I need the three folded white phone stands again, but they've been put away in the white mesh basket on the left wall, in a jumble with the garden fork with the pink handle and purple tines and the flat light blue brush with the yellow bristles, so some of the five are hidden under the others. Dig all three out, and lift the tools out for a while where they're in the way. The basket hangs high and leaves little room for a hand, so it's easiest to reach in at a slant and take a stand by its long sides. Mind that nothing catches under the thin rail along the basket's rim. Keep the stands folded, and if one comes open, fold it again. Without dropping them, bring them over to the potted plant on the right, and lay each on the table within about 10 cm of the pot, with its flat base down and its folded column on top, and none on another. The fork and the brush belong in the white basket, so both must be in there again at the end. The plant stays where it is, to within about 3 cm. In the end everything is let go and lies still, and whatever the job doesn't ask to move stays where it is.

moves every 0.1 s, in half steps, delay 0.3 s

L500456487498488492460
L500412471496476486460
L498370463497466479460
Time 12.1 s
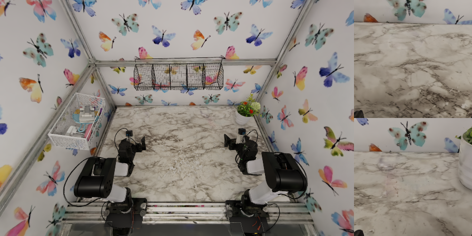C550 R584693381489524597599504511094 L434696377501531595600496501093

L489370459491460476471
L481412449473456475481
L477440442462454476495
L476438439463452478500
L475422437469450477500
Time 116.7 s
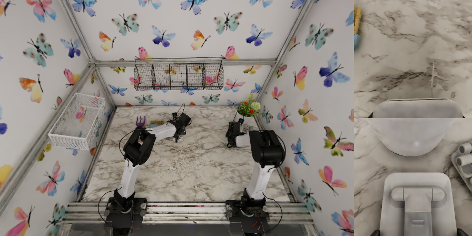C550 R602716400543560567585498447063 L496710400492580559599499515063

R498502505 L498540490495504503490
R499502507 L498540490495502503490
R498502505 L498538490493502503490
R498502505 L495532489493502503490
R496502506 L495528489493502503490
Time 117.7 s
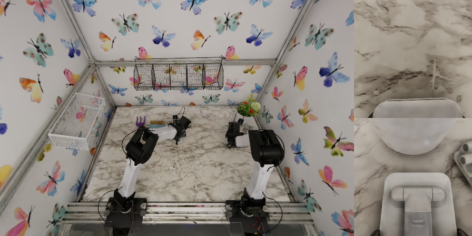C550 R601717401542560568585498448063 L496715400492580559599499514063

L496516491495502503490
L497510493
L497506495
hold
hold
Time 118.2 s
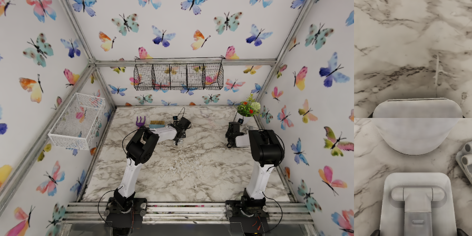C550 R601717401542560568586499449063 L496717399492581558599500514063

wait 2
R501498502500502500528 L499502498498500501528
R501498502500502500528 L499502498498500501528
R500500500500502500524 L499502498498500501523
R500508491
R500514487494502501500
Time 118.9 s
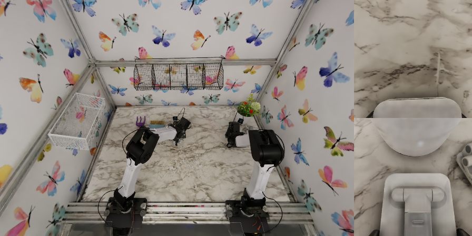C550 R601715402542559569586500449089 L496717399492581557599500513089

R502514486494502501500
R499504483494500501500 L500494500
R497492479494500501500 L502488499
R491468471494500501500 L502480499
R486440465 L504474498
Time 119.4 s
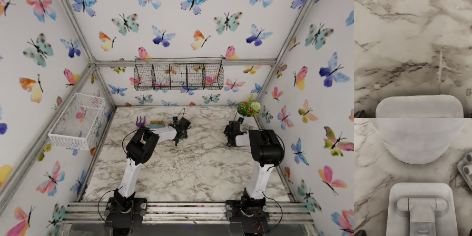C550 R601715403542558570586500448089 L496718398492582557599501513089

R474424450 L505458497
R463430436 L506446495
R453458423 L506432495505500496500
R450478422493500499500 L506420495506498495500
R442490432493496499500 L505408497508498494500
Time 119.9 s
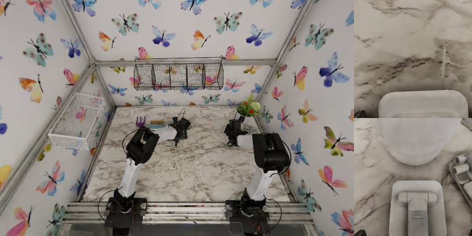C550 R598705398542558570586500449089 L495718397490583555599503513089

R437492441496492500500 L506404499510498493500
R430494453497490499500 L501408497508498494500
R427496461497488499500 L494414496506498493500
R425498467498488501500 L485420496504498494500
R428500470498486501500 L478424495504500494500
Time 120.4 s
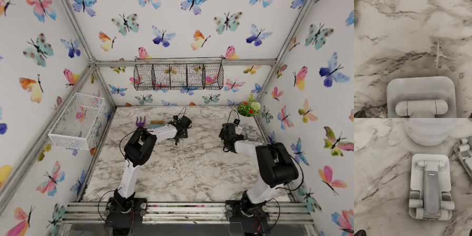C550 R584702387537560571589499454089 L496710395490584554599504512089

R429498471500486500500 L472428498501502493500
R428498474500486500500 L463432502501502493500
R426498475499486498500 L453444504497502495500
R425500476499486498500 L451454503496504495500
R424500480499486498500 L451464499496506495500
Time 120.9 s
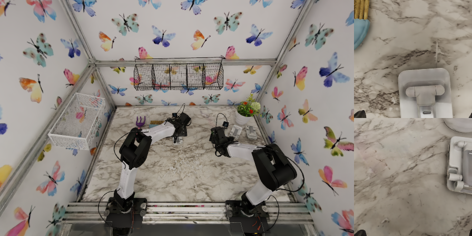C550 R567702383528560575594499466089 L493702393492585552599503510089

R423502486500486500500 L452468496494506496500
R423502487500486500500 L452470496494508496500
R423502486499484498500 L453472498494508496500
R421500486499484498500 L452474496496508495465
R421500486499484498500 L452474496496508495465
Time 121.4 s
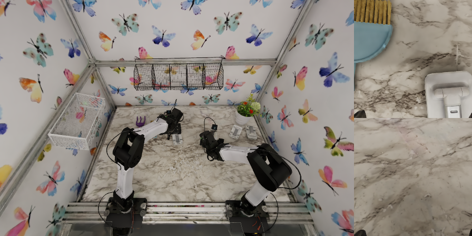C550 R552702380519560578597499477089 L485700394493587548600503508089

R421502486499484498500 L452474496496508495482
R421502486499484498500 L453472498496508495500
R421504486499484498500 L454472497494506496500
R421502486499484498500 L454474495495508498500
R421502486499484498500 L454472495496508497500
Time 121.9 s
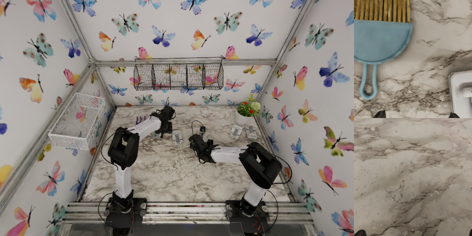C550 R534703377508559580600499491089 L476700394496590542600503504055

R420502485499484498500 L455468499496508495500
R448502489498490496500 L468468497500506496500
R453504489498490496500 L471468498500506496500
R457504489498490496500 L476466500502506495500
R451504490498490496500 L472464502502504495500
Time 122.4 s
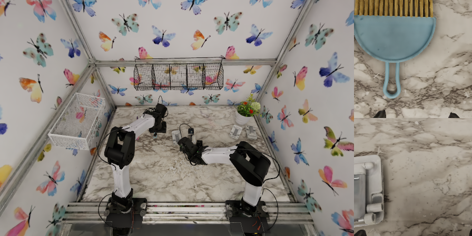C550 R517704375498559581600500503089 L467701394497593536600503501055

R464504490498492496500 L478462504505502496500
R470504492498492496500 L483462506505502496500
R477504493498492496500 L486460507506502495500
R472504493498492496500 L486458509507502497500
R472502491498492496500 L485460509507500497500
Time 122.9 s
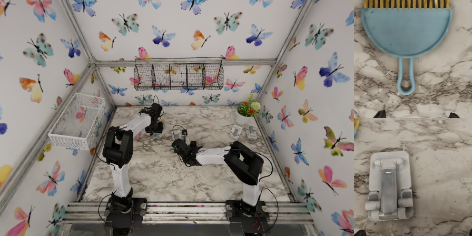C550 R509704373493559581600500509089 L462702393498595531600503498055

R472502493498492496500 L486460509509500496500
R474502492497492495500 L486462509509500496500
R477504493497492495500 L486464509507500497500
R479506492497492495500 L486464509506500495500
R485506492497494495500 L490462507508500494500
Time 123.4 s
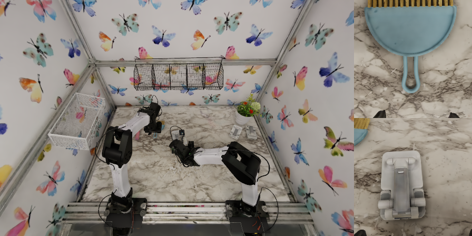C550 R505704373491558581599500511089 L460701393498595530600503496055

R489506494497494495500 L493464508509500496500
R491504495497494495500 L495464509509498496500
R493504494497496495500 L497464508509498496500
R493504494496496497500 L497464508509498496500
R493504494496496497500 L497464508509498496500
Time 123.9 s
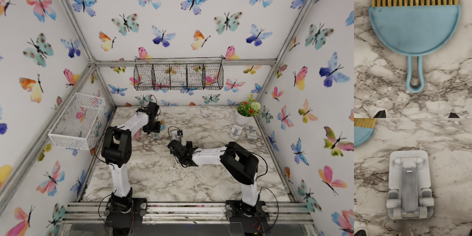C550 R502704372490558580599500513089 L459701393499596529600502496055

R496504495 L495466509509498496500
R496504495 L497472508507498497500
R496504497 L498486505
R496502497
L499506498
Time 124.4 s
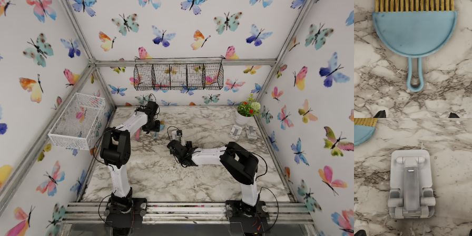C550 R502704372490559580599499514089 L459697394500595532600501496055

L499506498
L499506498
L499506498
L499506498
L499506498
L499506498
L499506498
L499506498
R498510523 L500530504503500501500
R493520547501498502500 L501556511507500501500
R491530566502498504500 L501576517511500499500
R494530571503498505500 L503578525513500500500
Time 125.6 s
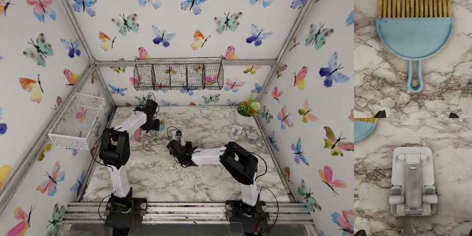C550 R501705372489560579599498515089 L459696394501594533600500496055

R494516554503496505500 L504556531515500499500
R487510544503496507500 L505550533513500500500
R487508537505496506500 L504544531512500501500
R487512537505496506500 L502546528510500502500
R495512531 L498542519505500502500
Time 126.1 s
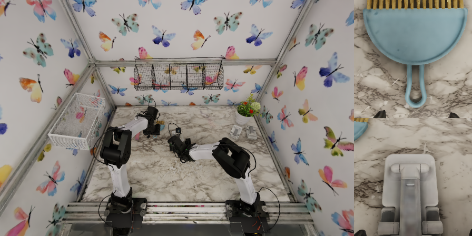C550 R501711381489561578599498516089 L459707394502593536600500496055

R498510528 L498538514
R496506524503500505500 L498534514
R495506522503500505500 L497534512
R497508521 L496538511
R499510522 L495538509
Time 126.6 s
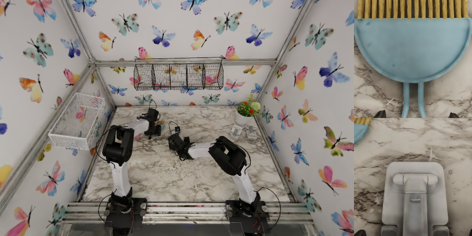C550 R499714386487561578598499517089 L459713398503592540600499497054

R499510522 L497538508
R500506520 L496532506
R501502515 L497526504
R499498512 L496522502
R501498511 L496520500
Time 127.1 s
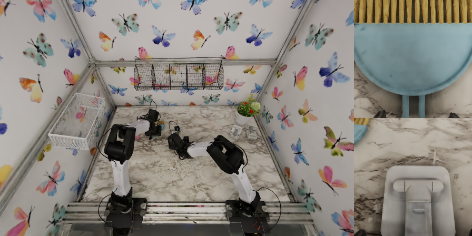C550 R498717388486561578598500518089 L459716400503592540600499497054

R501498511 L496520500
R502500508 L495520498
R503500505 L496518497
L497512499
L498504501
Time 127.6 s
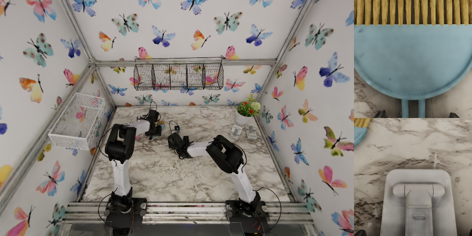C550 R498717389486560579598501517089 L459717400502591540600499497054

hold
hold
hold
hold
R502502499500500500460 L500500500500500500460
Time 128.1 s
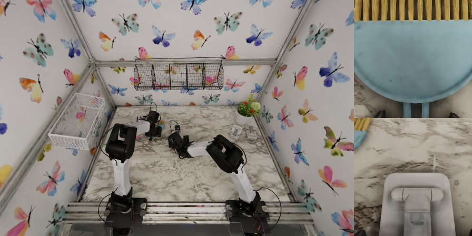C550 R498716390485559579598501517089 L459719400501592540600500496054

R502502499500500500460 L500500500500500500460
R502502499500500500460 L502500499500500500465
R504502498501502497460 L501502497498500501478
R504502498501502497460 L501502497498500501478
R504502498501502497460 L501502497500500500478
R504480498 L501478497
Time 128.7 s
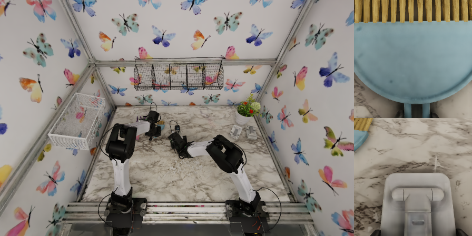C550 R498716390485559579598502518063 L459719400501591541600500496023

R504458498 L501456497
R504436500 L501434497
R504414500 L502414499
R504416500 L501418502
R497422504504502505490 L503428505506500499490
R494430507508502507490 L503446505506500499490
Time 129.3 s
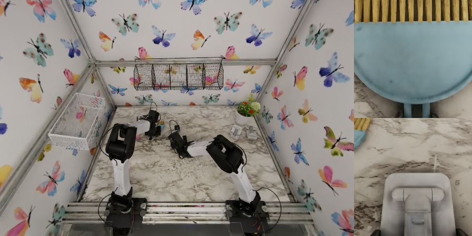C550 R498716389486562578598499518063 L459717399500593537600501496023

R493438508508502507490 L503456505505500497490
R493438510509502509490 L504458509507500497490
R492438511509502509490 L506456513510500498490
R490440511509502509490 L506458513512502497490
R492454511508502507490 L505468511509500496490
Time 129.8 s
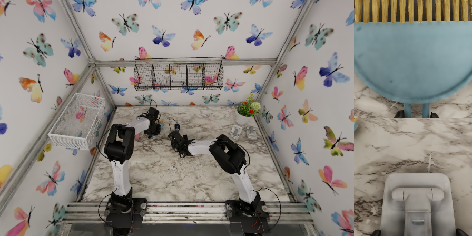C550 R499713388488563576598497518063 L458713398500593536600502497023

R497478504504502505490 L503484505
R502504499 L504498503
R503514496 L502506499
R503514496 L502506499
R503514496 L502506499
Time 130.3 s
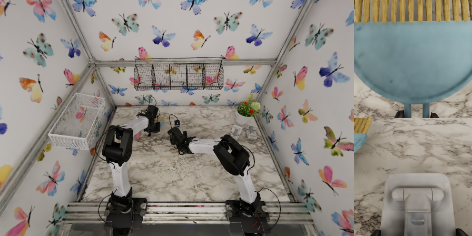C550 R498704390485559579598501517063 L459707400501591541600500497023

R504514498 L502506499
R504512498 L500506500
R503512496 L500506500
R503512496 L500506500
R501510497 L500506500
R500508500 L500506500
R498506501 L500506500
R498504501 L499506498
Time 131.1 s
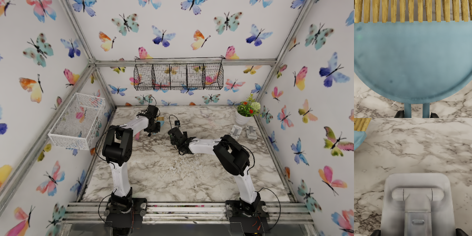C550 R498705390486559579599501517063 L459707400502591541600500496023

R498504501 L499506498
R498504501 L499506498
R500504500 L499506498
R500504500 L499506498
R500506500 L499506498
R500506500 L499506498
R500506500 L499506498
L499506498
L499504498
